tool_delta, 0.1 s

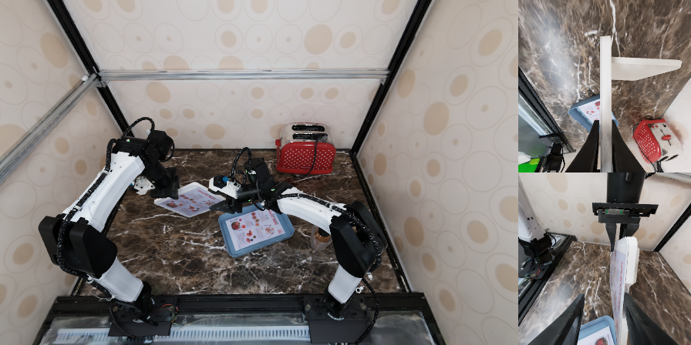R -142 626 420, -94 35 1, -4 -14 99, 52. L -277 634 445, 13 98 12, -2 -12 99, 14. Camera 861, 1 76 65, 100 -1 0

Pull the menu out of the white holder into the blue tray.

R491502505498498503494 L500500500500500500486
